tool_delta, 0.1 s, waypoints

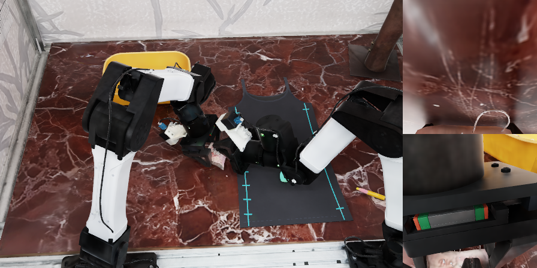R 45 849 612, -79 41 46, 51 0 86, 2. L 26 869 607, 36 92 -13, 35 0 94, 60. Camera 883, 0 79 61, 100 0 0

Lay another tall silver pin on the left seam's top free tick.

R509500496500500500498 L500500500500500500482
